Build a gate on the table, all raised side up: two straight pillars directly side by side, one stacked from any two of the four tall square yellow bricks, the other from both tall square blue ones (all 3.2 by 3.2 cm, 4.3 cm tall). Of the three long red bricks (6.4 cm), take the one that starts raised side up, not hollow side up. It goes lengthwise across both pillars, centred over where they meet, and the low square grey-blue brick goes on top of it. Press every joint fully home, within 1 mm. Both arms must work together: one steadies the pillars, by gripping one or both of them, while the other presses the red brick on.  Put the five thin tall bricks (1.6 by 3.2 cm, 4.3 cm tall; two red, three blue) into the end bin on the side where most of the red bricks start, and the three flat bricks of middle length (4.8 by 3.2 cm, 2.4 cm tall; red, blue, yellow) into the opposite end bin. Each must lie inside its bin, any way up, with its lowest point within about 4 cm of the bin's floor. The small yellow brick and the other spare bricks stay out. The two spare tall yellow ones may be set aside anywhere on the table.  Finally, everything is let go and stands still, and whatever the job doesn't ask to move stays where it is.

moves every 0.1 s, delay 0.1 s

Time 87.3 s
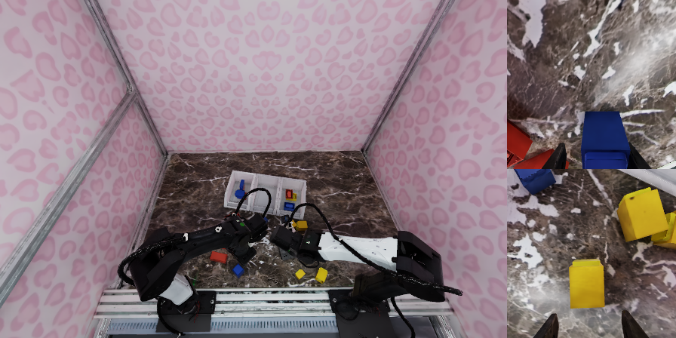C551 R530710324489591541597500526053 L485715314497600501571502429047

L504502500
L503500499
L503500498
L502500498
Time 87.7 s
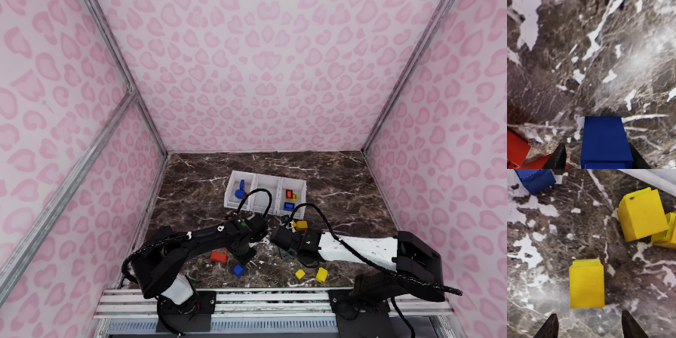C551 R530710324489591541597500526053 L486716314498600501570502429047

L502500498
L502500498499500498460
L502500498499500499460
L501500499499500499470
L500500498500500500470
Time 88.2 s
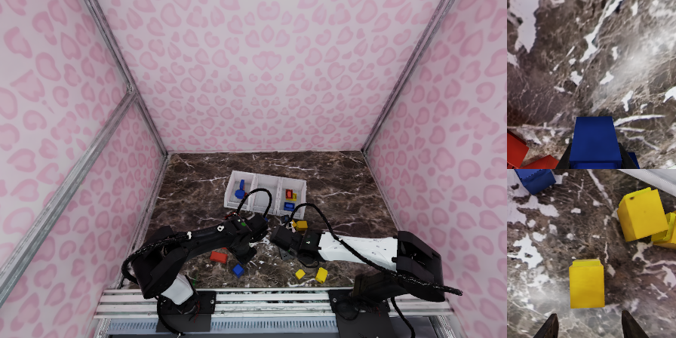C551 R530710324489591541597500526053 L486716314499600500570501429031

L500500499500500500470
L499495499
L499490499
L499475499
L500460500
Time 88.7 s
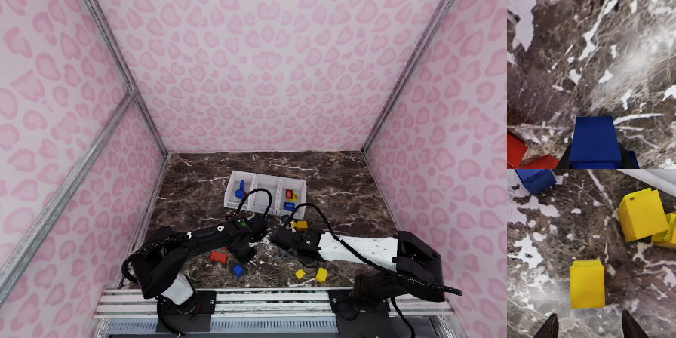C551 R530710324489591541597500526053 L486715314498600499570501429031

L500447494502500497490
L495444485502499497490
L486454466502499496490
L481464453502498495490
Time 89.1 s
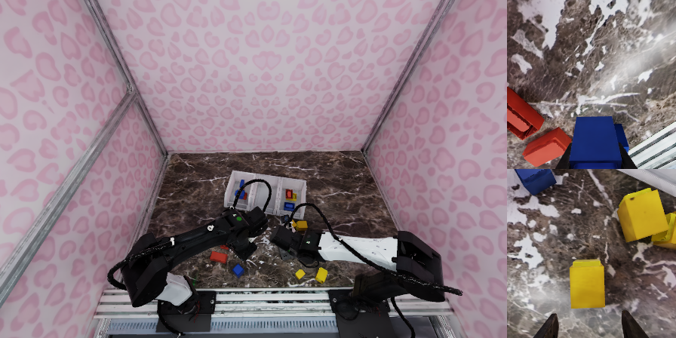C551 R530710324489591541597500526053 L487700312504600503570500429031

L484489460500498498490
L486511473498496502490
L492523488496496506490
L497524495497496505490
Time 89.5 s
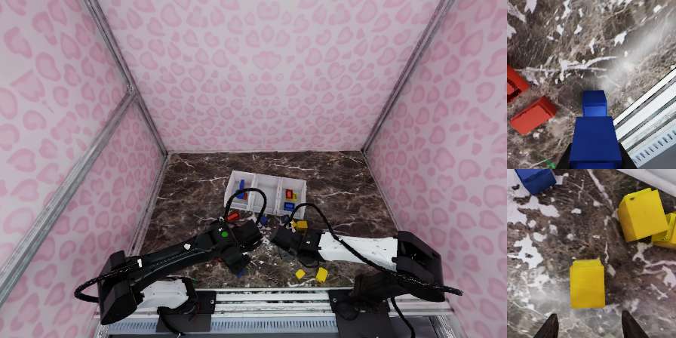C551 R530710324489591541597500526053 L482699301504600502570499429031

L504514499500498501490
L506509498501500499490
L506504499
L504502499
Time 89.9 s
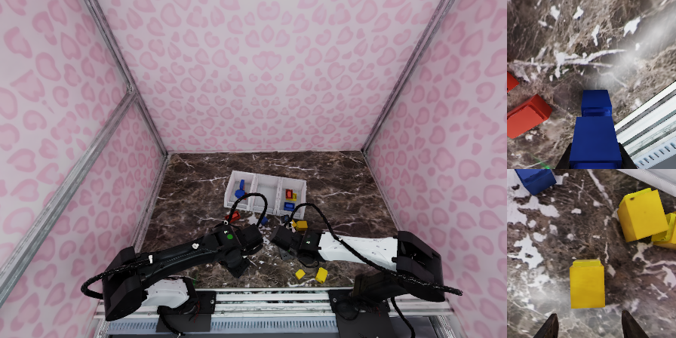C551 R530710324489591541597500526053 L482703301502600501571499429031

L503502500
L502501499
L501501499
hold
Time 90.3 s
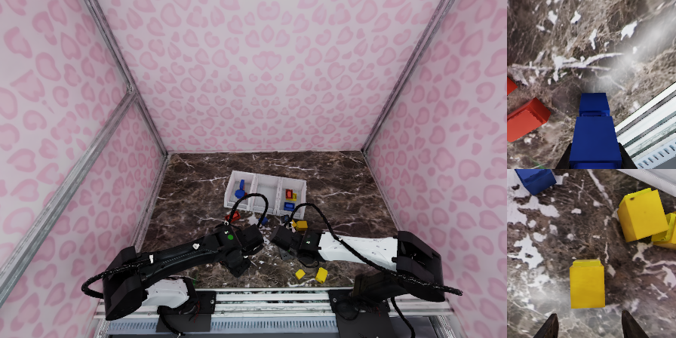C551 R530710324489591541597500526053 L483703301503600502571499429031

hold
hold
hold
hold
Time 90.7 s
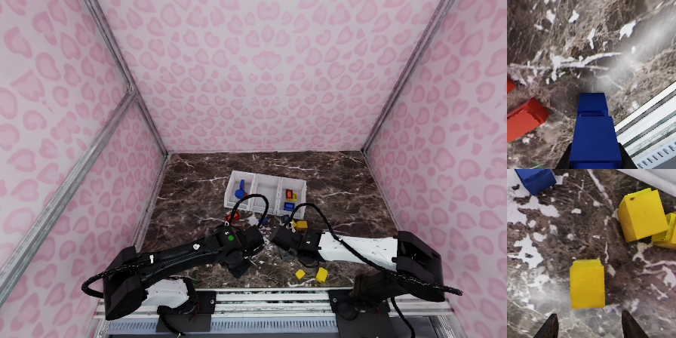C551 R530710324489591541597500526053 L483703301503600502571499429031

hold
R499508504 L498506500499501503490
R497517508 L497511499497501506490
R496525511 L497511499497501506490
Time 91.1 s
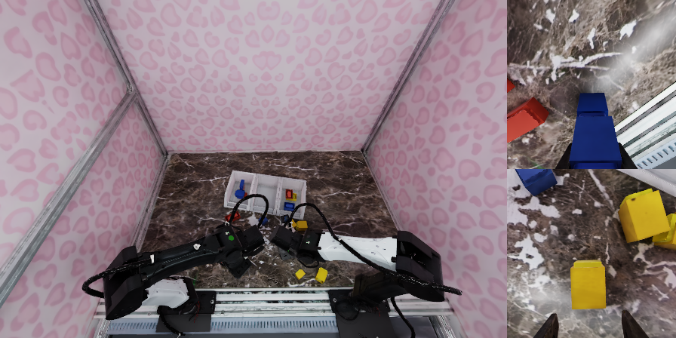C551 R529711325489590541597500526053 L483705301501600500571500429031

R498530512 L498507499498501505490
R500523507 L496507499499501504490
R502515502 L495509498498501504490
R502507498 L486511493496497508490
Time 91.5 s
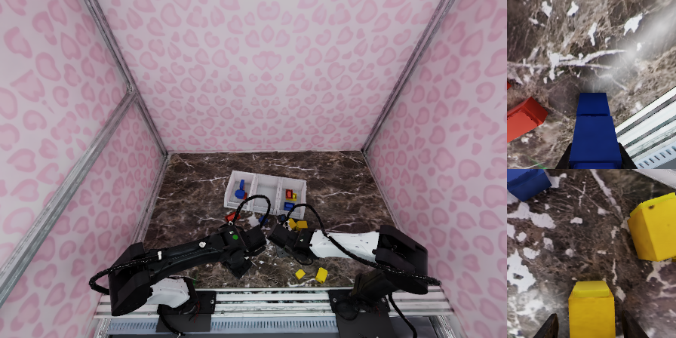C551 R528717328489590541597500526053 L483705301499600499571501429031

R504506497 L477513488494493512490
R506507496499499499460 L476513488494503512490
R506506496498499499460 L476513488494515512490
R504503498499499500464 L476513488494504512490
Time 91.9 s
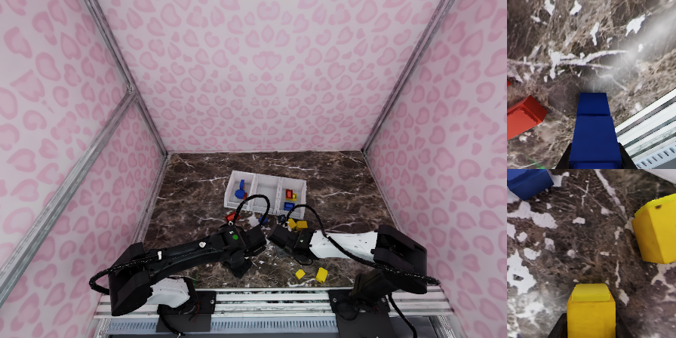C551 R528718328488590541596501527031 L483705301498600499571501429031

R503502498499500500469 L475513487494489513490
R503502498499500500469 L487512489494498507490
R503502498499500499469 L500511492495513501490
R503502498 L502510498498504500490
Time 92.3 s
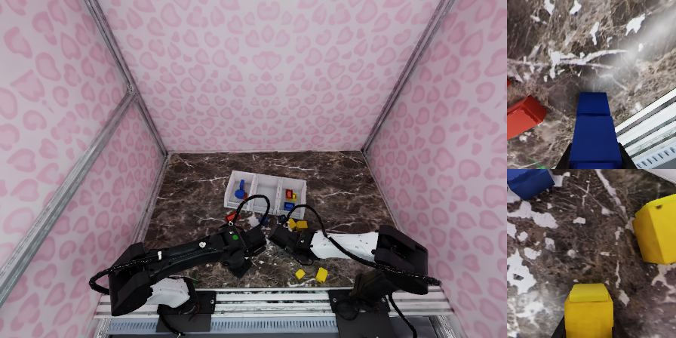C551 R528718328487590541596502527031 L482705300498600499571501429031

R503502498 L503509503500489499490
R503502498 L497506505502498502490
R503502498 L492507506503512505490
R503502498 L489511499499505507490
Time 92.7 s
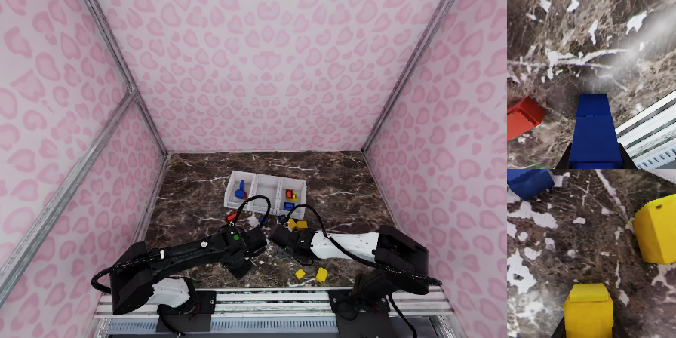C551 R528718328487590541596502527031 L483706300498600499571501429031

R503502498 L486515493496492508490
R503502498 L484518493494496509490
R503502498 L482521492493504510490
R502502498 L483519492493504510490
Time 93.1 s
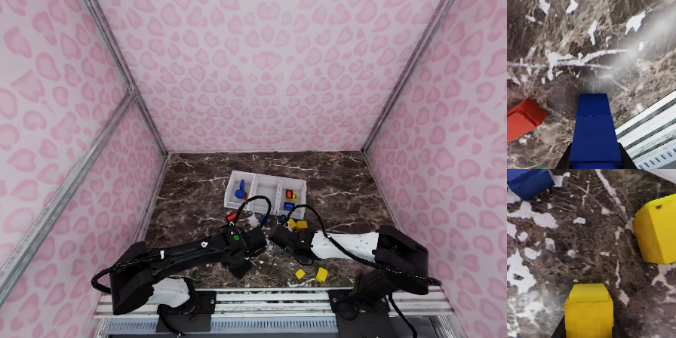C551 R528718328487590542596502527031 L483706300498600499571501429031

R502502499 L483519492493501509490
R502502499 L487513494495500507490
R502501499 L491508496496500505490
R502501499 L491508495496500505490
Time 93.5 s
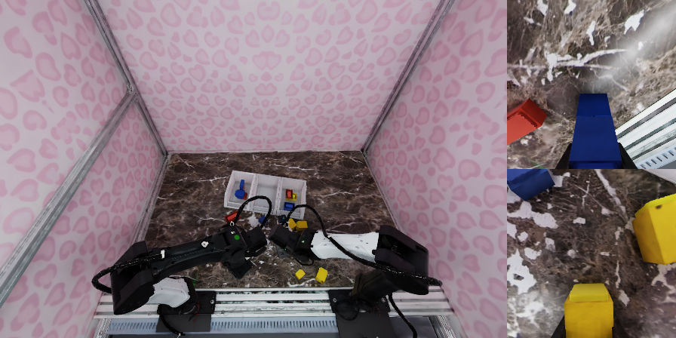C551 R528718328486590542596502527031 L483706300497600499570501428031

R502501499 L491508495496500505490
R502501499 L491509495496500505490
R502501499 L490510495496500505490
R501501499 L490510495496500505490
R501501499 L490510495496500505490
R501501499 L490510495496500506490
R501501499 L490510495496500506490
R501501499 L490510495496500505490
R501501499 L490510495496500505490
R501501499 L490510495496500506490
L490510495496500505490
R501501499 L490510495496500505490
R501495499 L495505497498500503523
R501489499 L500500500500500500523
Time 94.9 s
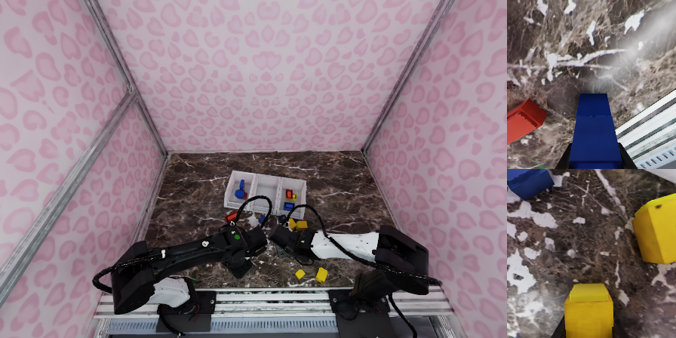C551 R528718328487590541596502527031 L483706300497600499570501428032

R500474499501498500490 L500499500500500500521
R495458501503496501490 L501494501
R484447503512486505490 L501484502
R469438508522476511490 L501474502
